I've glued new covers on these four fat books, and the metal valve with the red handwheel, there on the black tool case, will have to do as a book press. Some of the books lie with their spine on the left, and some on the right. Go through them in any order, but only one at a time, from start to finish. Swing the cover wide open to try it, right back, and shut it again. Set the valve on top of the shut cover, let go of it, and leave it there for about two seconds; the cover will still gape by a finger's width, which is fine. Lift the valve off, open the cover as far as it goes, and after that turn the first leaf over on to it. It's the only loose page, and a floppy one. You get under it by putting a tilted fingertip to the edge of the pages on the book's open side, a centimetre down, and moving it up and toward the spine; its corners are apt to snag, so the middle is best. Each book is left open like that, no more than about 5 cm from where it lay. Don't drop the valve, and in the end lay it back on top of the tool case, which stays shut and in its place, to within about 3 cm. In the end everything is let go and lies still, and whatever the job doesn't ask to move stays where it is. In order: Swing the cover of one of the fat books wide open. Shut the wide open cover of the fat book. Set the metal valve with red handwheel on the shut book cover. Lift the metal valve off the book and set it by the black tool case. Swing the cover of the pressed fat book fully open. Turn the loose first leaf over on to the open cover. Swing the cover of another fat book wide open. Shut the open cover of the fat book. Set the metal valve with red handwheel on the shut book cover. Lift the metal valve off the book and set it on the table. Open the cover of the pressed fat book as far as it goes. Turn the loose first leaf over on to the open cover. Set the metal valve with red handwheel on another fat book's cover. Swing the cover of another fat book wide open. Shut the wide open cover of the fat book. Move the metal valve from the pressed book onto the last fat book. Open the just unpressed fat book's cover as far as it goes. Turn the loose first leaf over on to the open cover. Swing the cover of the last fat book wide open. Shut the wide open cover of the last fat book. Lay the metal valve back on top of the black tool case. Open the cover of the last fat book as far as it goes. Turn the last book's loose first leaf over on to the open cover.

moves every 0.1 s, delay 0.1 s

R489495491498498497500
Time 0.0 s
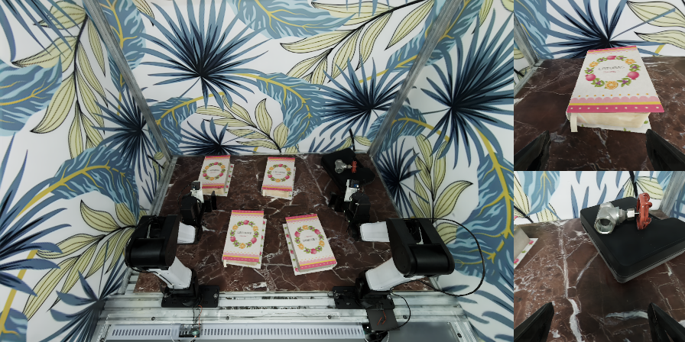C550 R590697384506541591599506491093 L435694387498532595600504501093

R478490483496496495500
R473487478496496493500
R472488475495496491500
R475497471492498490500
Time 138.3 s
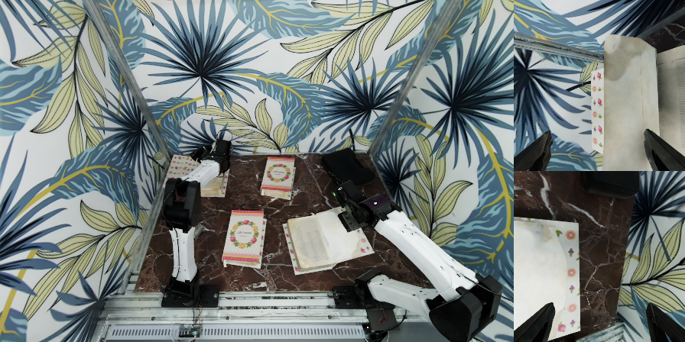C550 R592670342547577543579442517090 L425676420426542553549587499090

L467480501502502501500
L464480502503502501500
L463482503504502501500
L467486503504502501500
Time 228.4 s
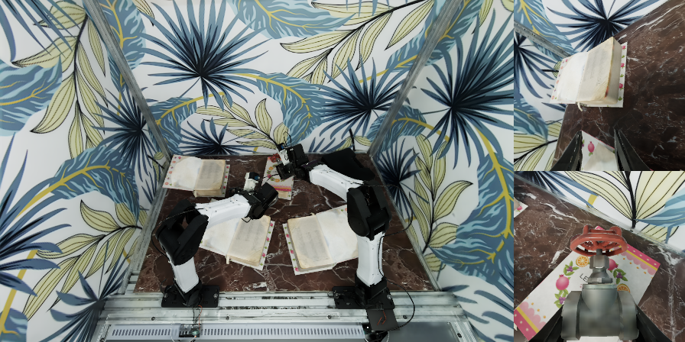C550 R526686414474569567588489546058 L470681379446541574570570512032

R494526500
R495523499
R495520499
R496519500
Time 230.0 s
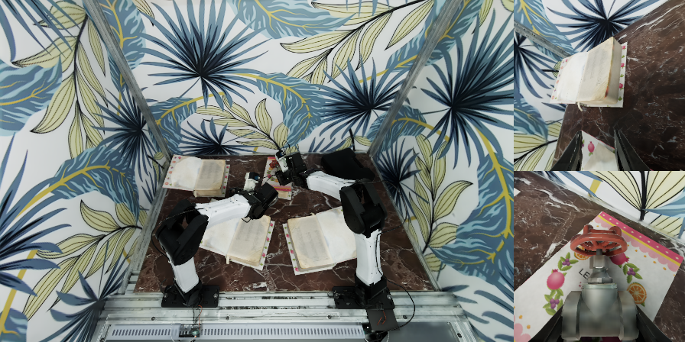C550 R525696414473569567588489547058 L470681379446541574570570512032

R500504498
R501504498
R501504498
R501503498
R501504498
R501504498
R501503498
R501503498
R501503498
R501503498499500500536
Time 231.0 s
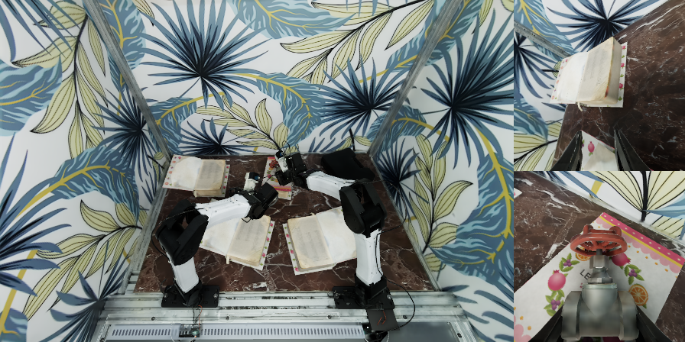C550 R525696414472568567587489548058 L470681379446541574570570512032

R501503498499500500536
R501504498499500500530
R502507495
R502508495497500498500
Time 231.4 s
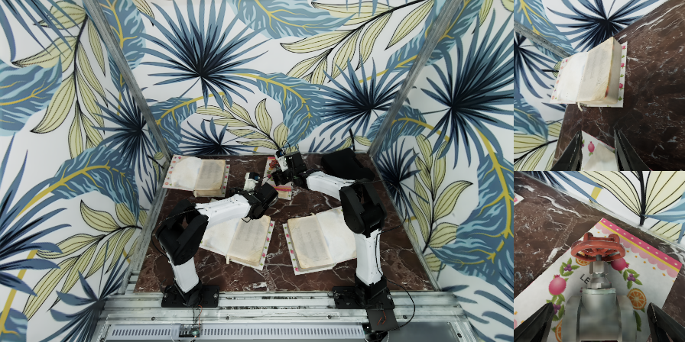C550 R524695415471567569587489547092 L470681379446541574570570512032

R502506495497500499500
R502505496
R502504497
R501503497
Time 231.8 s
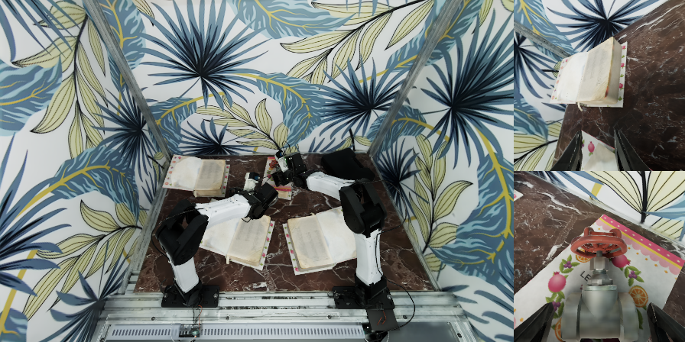C550 R525696414471568568587489548092 L470681379446541574570570512032

R501502498
hold
hold
hold
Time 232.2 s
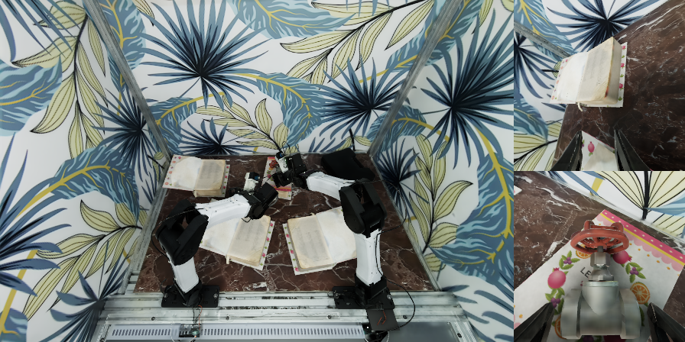C550 R525697413472569567587489548092 L470681379446541574570570512032

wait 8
R500499501500500500460
R500499500500500500460
R500499501500500500460
R499499500500500500460
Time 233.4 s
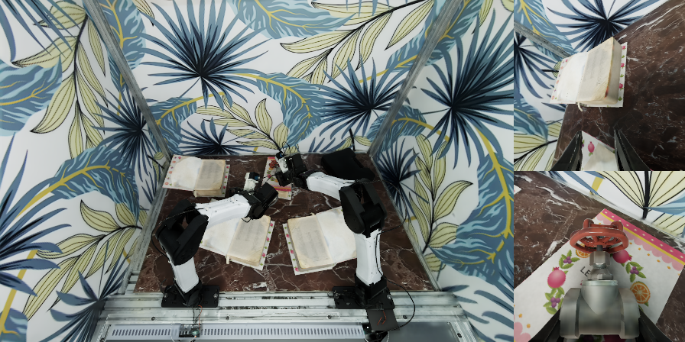C550 R525697413472569567587489548058 L470681379446541574570570512032

R499499500500500500460
R500499501500500500460
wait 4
R499488500
R499476500
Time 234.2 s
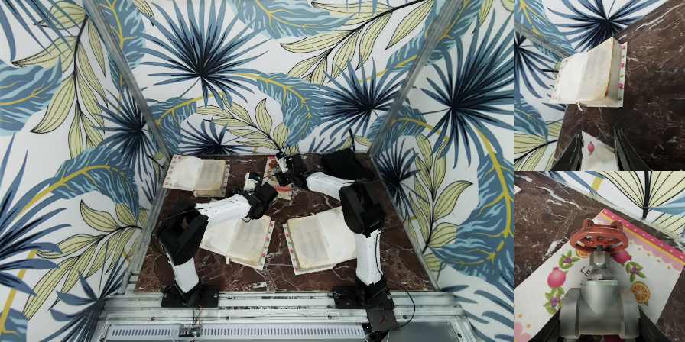C550 R525697413472569567587489548058 L470681379446541574570570512032

R506464501501501500490
R513453503502503501490
R526450506505505503490
R536448510508507504490
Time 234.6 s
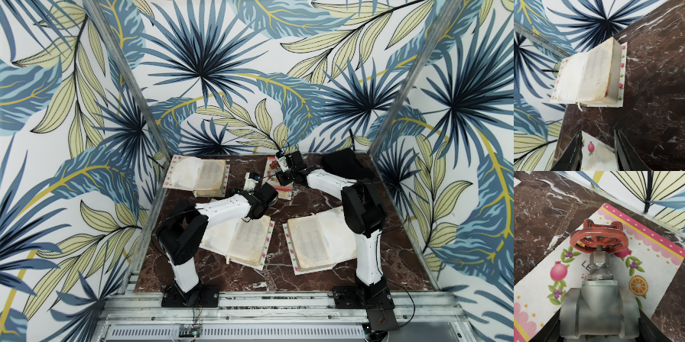C550 R526696411474574562587490549058 L470681379446541574570570512032

R544446515511509505490
R532449516513507506490
R528452515513506506490
R529454515514506506490
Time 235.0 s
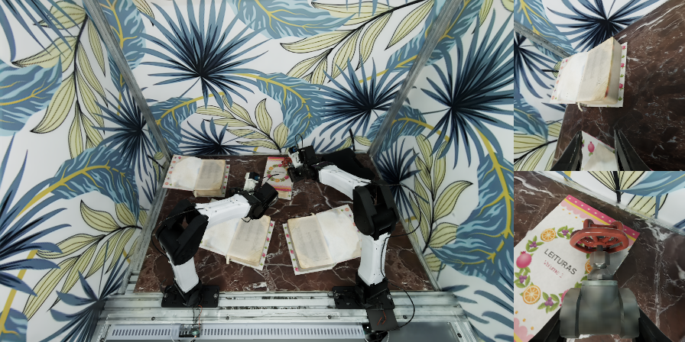C550 R541691413480576562591491540058 L470681379446541574570570512032

R533455515514506506490
R524455514514504506490
R530454518515505505490
R532454519516506505490
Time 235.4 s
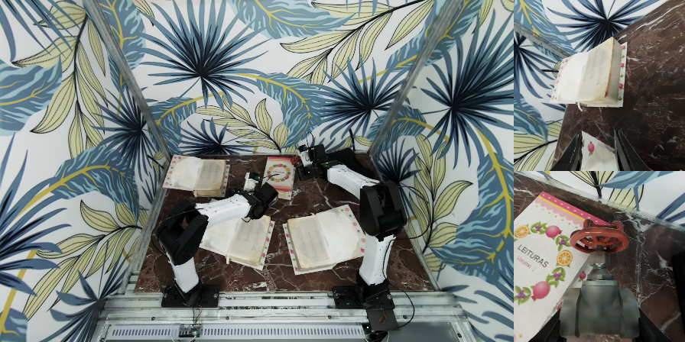C550 R551691413482576563594493535058 L470681379446541574570570512032

R537456518516506505490
R527456517516504504490
R529456520517504504490
R530455521518504504490
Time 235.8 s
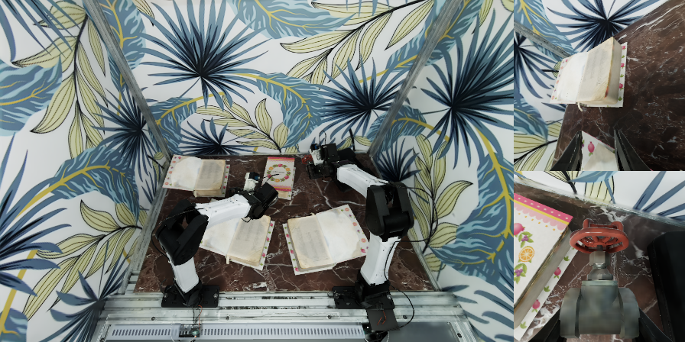C550 R564691414486576563596495527058 L470681379446541574570570512032

R535456521518504504490
R525456520518503503490
R529456522518504502490
R531456523518504502490
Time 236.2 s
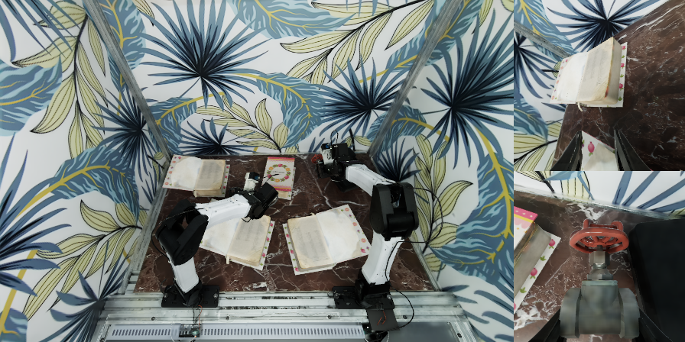C550 R575691415489576564598497520058 L470681379446541574570570512032

R536458523518504502490
R527458522518502502490
R532461523518504501490
R532464524517504501490
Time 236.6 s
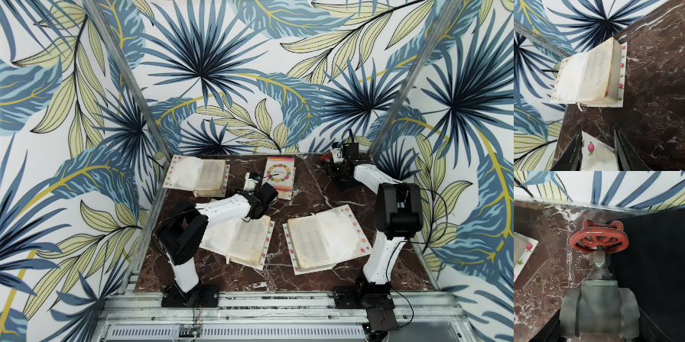C550 R586691416492575565599498514058 L470681379446541574570570512032

R538467525517504501490
R528468525516502500490
R532471526516503499490
R534473528515503499490
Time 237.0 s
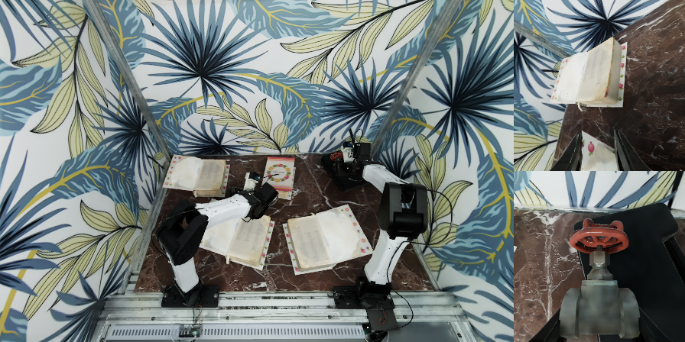C550 R597691417495574567600500507058 L470681379446541574571570512032

R529472529516502499490
R532471530516503499490
R536470530516504498490
R530468530517503498490
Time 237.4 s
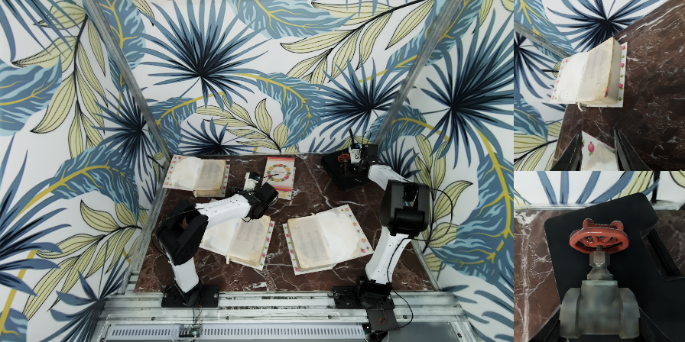C550 R606694418498575566600501502058 L470681379446541574571570512032

R521476528516502497490
R511481526516500497490
R506485526516499497490
R503488523515498497490
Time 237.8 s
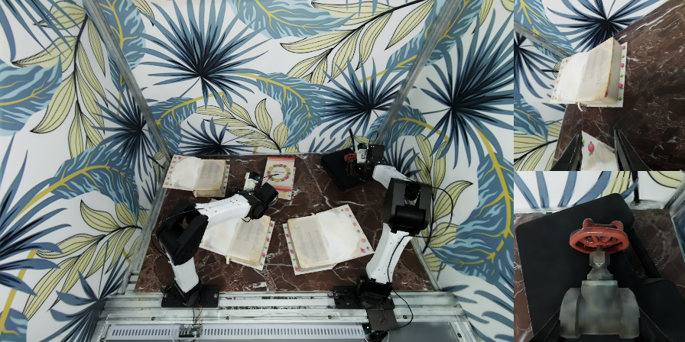C550 R613696420501574568600501497058 L470681379446541574571570512032

R501491520513498498490
R499493517512498498490
R499494516510499498490
R499496514509499498490
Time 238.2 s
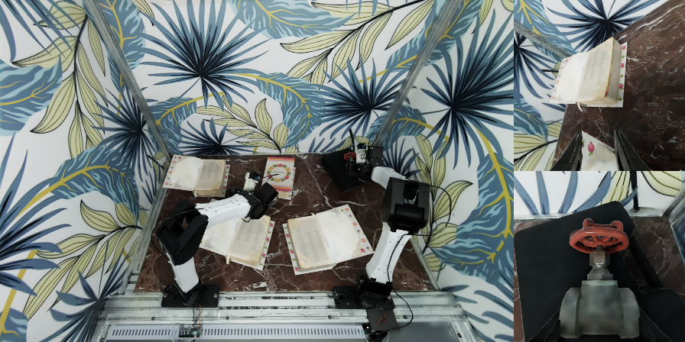C550 R613697422501570571600501497058 L470681379446541574571570512032

R499498512508499499490
R498500511507499499490
R498501510507499499490
R497501509506499499490
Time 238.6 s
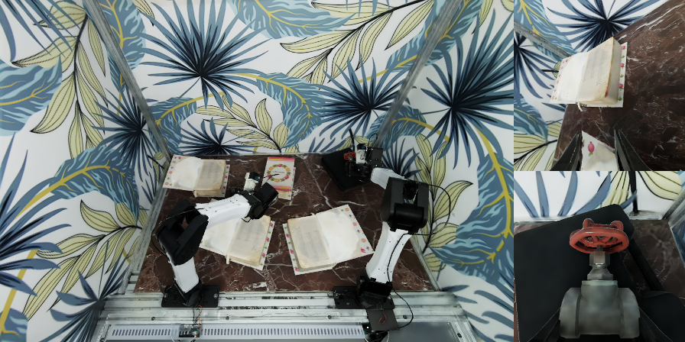C550 R613697423502568573600500498058 L470681379446541574571570512032

R497500508505499499490
R497500508505499499490
R497499507504499499490
R497499507504499499490
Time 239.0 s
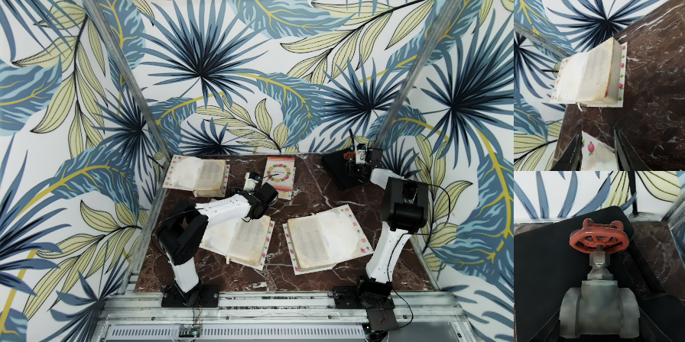C550 R614697423502567574600500498058 L470681379446541574571570512032

R497499507504499499490
R497499507504499499490
R498499505503499500490
R498498503
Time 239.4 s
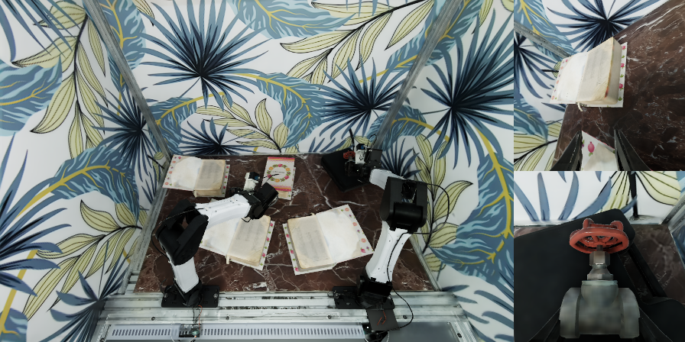C550 R613698425502566575600499498058 L470681379446541574571570512032

R499498502
R499498501
R499498501
R499498501
R499498501
R499498501
R499498501
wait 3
R500498501501500500535
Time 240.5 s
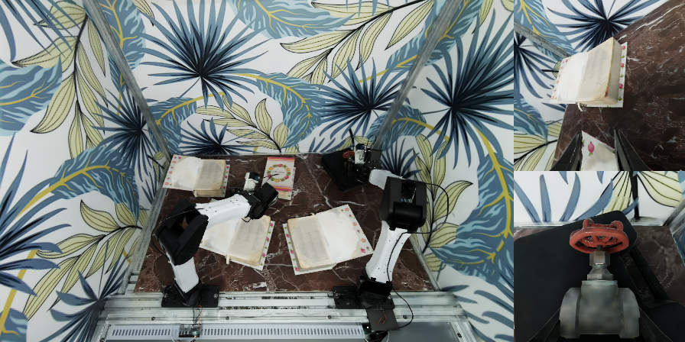C550 R613698425501565576600500499058 L470681379446541574571570512032

R500498501501500500535
R501499500500500500530
R502505496497501500500
R503507494496502500500
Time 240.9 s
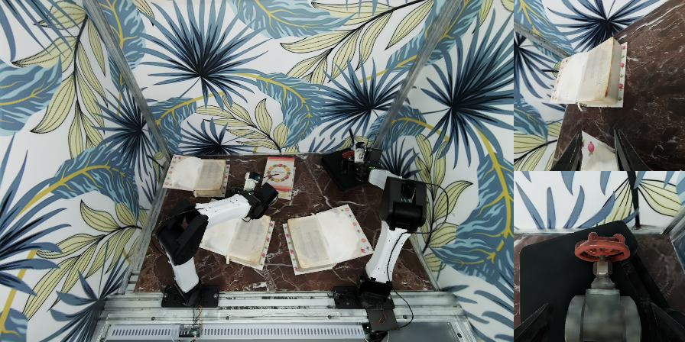C550 R612696427500562579600500500092 L470681379446541574571570512032

R503507494496502500500
R503506494496502500500
R503497487496502500500
R502486481
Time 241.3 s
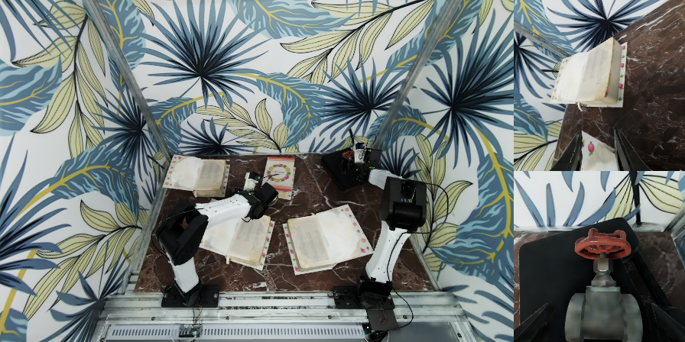C550 R612697426500563577600500500092 L470681379446541574571570512032

R501469471
R501452464
R501457474
R503474484
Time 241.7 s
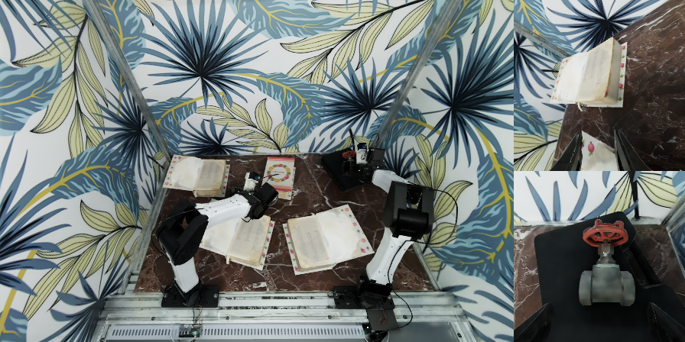C550 R611689418500565576600500499092 L470681379446541574571570512032

R504497492
R503509493497500500500
R503507494
R504506495
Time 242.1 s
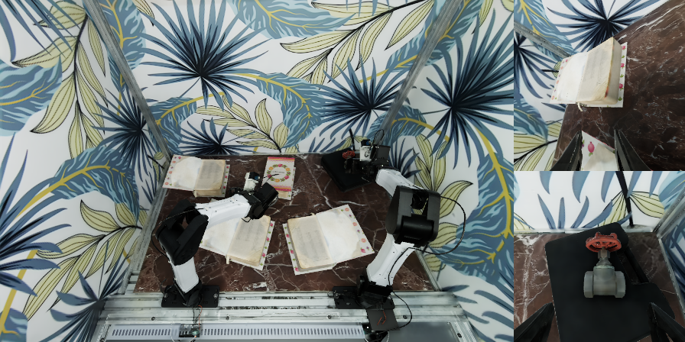C550 R611684417501564577600500499092 L470681379446541574571570512032

R503503497
hold
hold
hold
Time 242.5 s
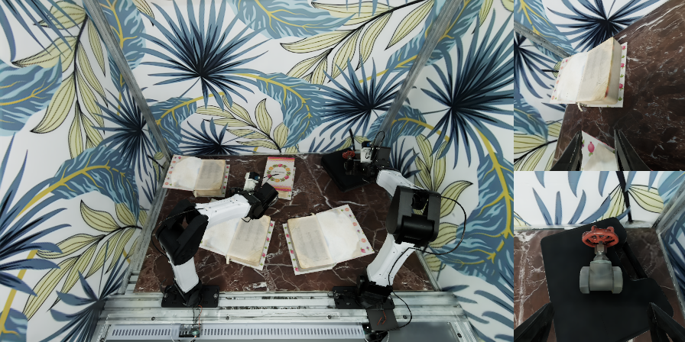C550 R612685416501565576600500498092 L470681379446541574571570512032

hold
hold
hold
L515502503500504499500
L530503506500508499500
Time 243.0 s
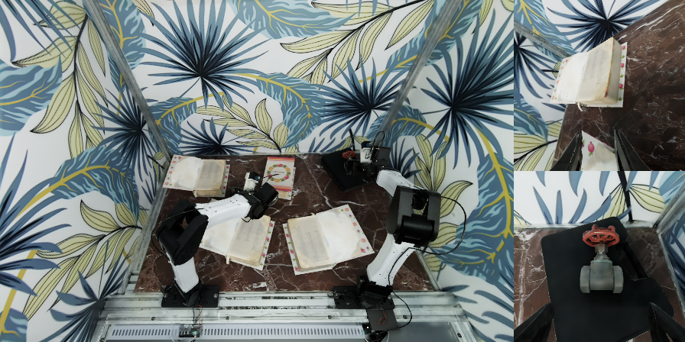C550 R612685415501565576600499499092 L470681379446541574571570513032

L541505508499511498500
L549506508499512498500
L551506508498512499500
L549505508499512499500
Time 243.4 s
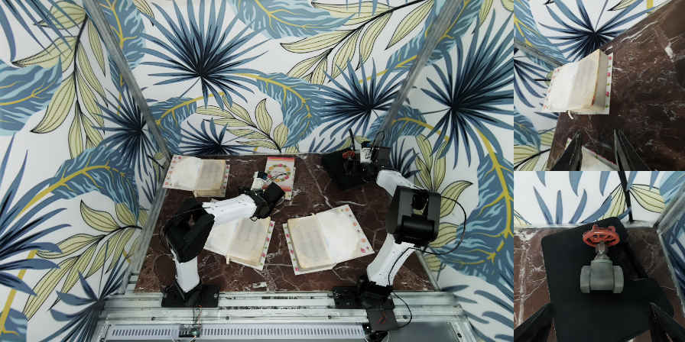C550 R612685415501565576600500499092 L481681381453542578573569507032

L549504507499511500500
L549504506499511500500
L549504506499510500500
L549504505499510501500
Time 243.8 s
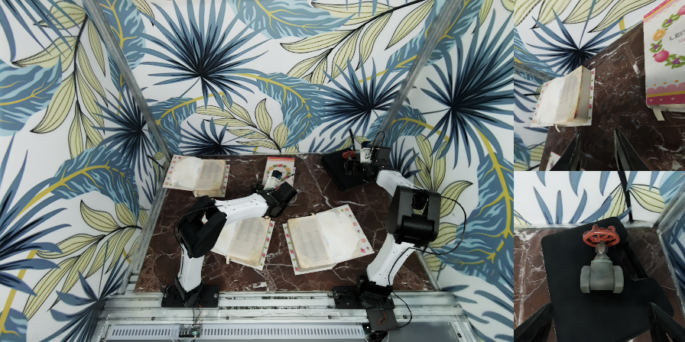C550 R612685415501565576600500499092 L495682385462542583573568500032

L548505505499510501500
L548505505499509502500
L548507504499509502500
L549508504499509503500
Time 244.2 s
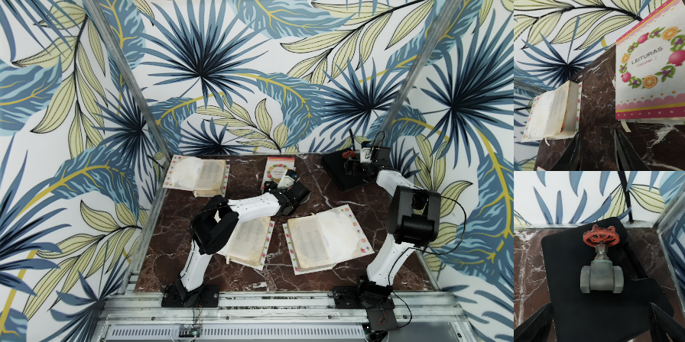C550 R612685415501565576600500499092 L510682388469541586573568494032

L546510503499509504500
L546514504499508506500
L544517504499508507500
L541518504499507508500
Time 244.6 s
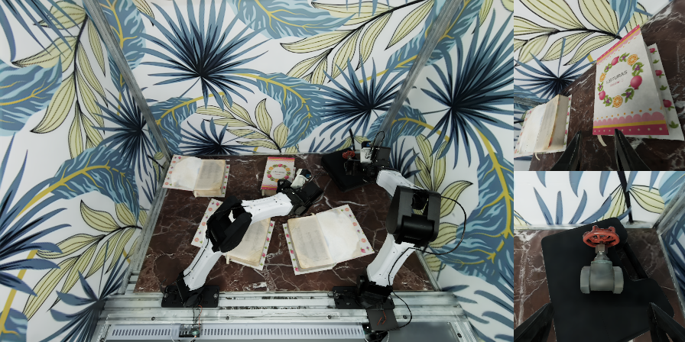C550 R612685416501565576600499499092 L525683391475539588572569490032

L528515500499506508500
L518517500500504508500
L511519500500503508500
L510520502501502507500
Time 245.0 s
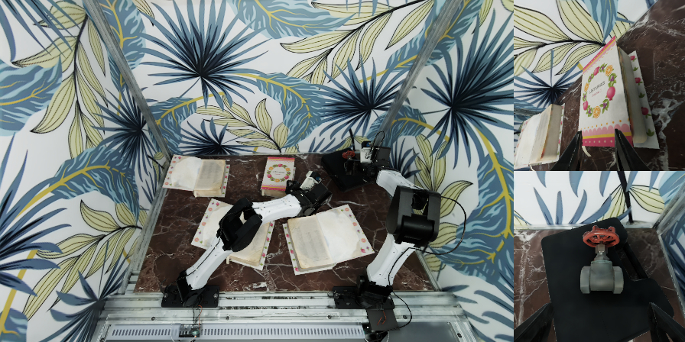C550 R612685416501565576600499499092 L533688392478539589567573485032

L510519502502502506500
L508514502503501505500
L508510502503501504500
L508508501503500504500
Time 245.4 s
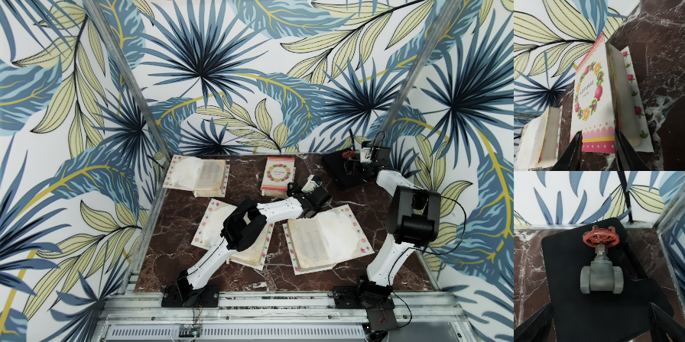C550 R612685416501565576600499499092 L535693393477538589563576484032

L508508501503500503500
L507509501503500503500
L505509499502501503500
L505507499502501503500
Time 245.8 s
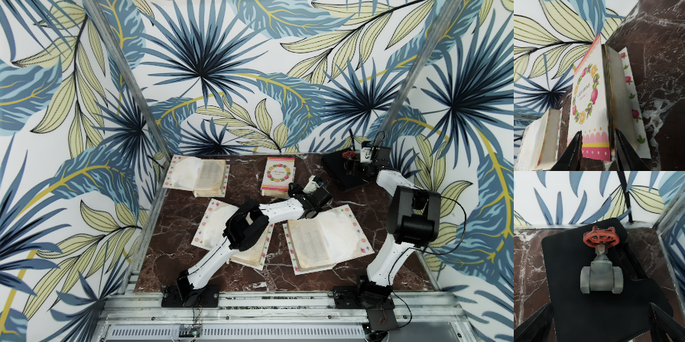C550 R612685416501565576600499499092 L536695394476537590561578484032

L504505498
L503505498
L503506497
L502506497
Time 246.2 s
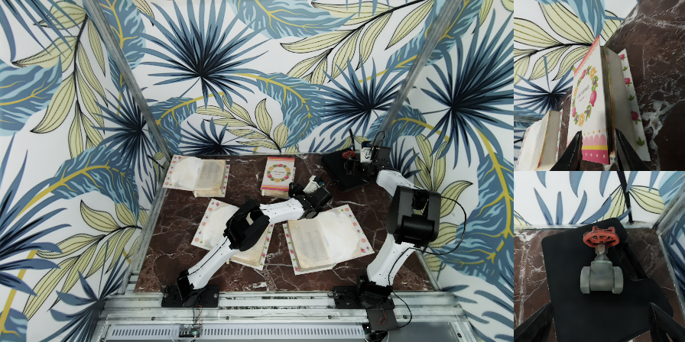C550 R612685416501565576600499499092 L537695395477536590560578484032

L502506497
L502506497
L501505498
L500502499
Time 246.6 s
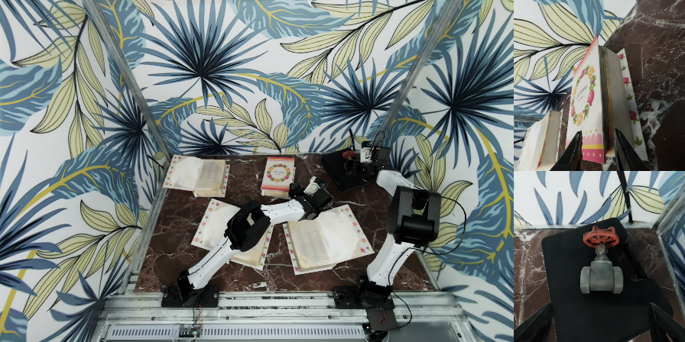C550 R612685416501565576600499499092 L537696394477535591559579485032

L499501500
L499501500
hold
hold
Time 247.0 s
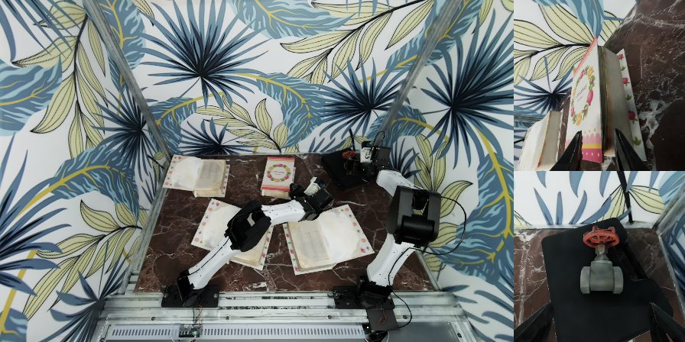C550 R612685416501565576600499499092 L538696394477534591559579485032

L495502503499499501500
L491502507499498501500
L487502510499497501500
L486502512499497502500
L484500513499496502500
L484499513499496502500
L484491511499497501500
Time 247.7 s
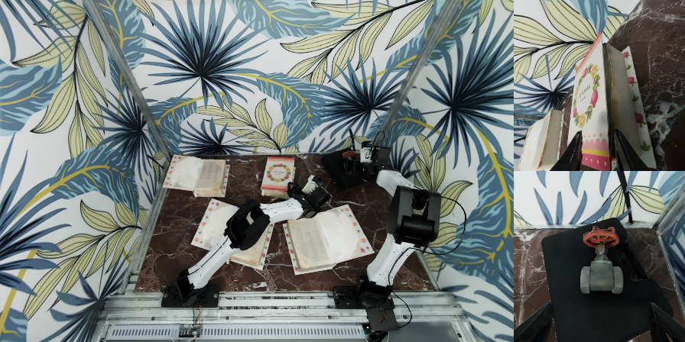C550 R612685416501565576600499499092 L535696397474534590559579487032

L484483509498497499500
L477471508496497491500
L470459507493497483500
L466449507492496476500
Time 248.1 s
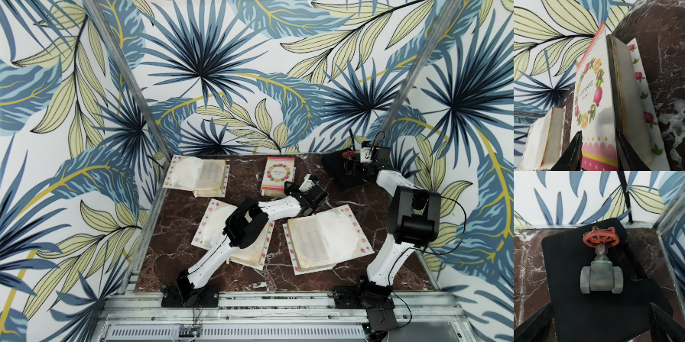C550 R612685416501565576600499499092 L530697398472537588559579485032

L467441508492495471500
L469447507491495470500
L470461503489496472500
L470474500487497474500
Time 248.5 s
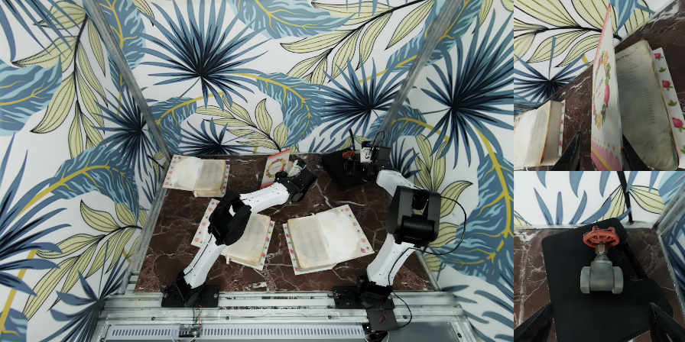C550 R612685416501565576600499499092 L520683401477549584576563485032

L471479498486498475500
L471481498486499476500
L472480499487499477500
L473480499487499478500
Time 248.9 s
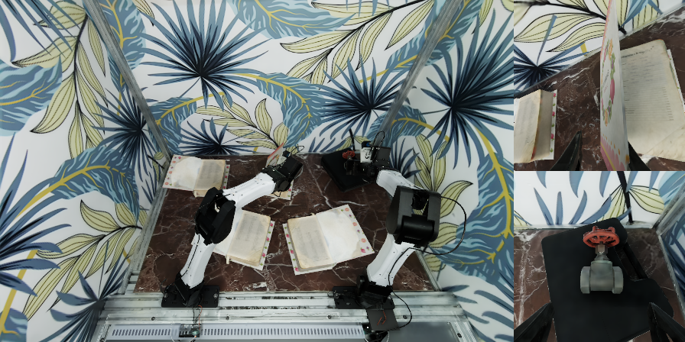C550 R612685416501565576600499499092 L510680403484562577588544482032

L474482498487499478500
L475486497487500479500
L476488496487500480500
L477491496487501481500
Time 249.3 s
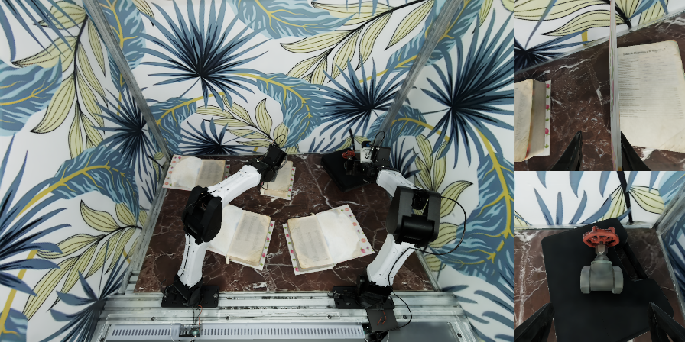C550 R612685416501565576600499499092 L501678405493572569595526482032

L479492495486501481500
L480494494486502481500
L481494494486502481500
L483494493486503481500
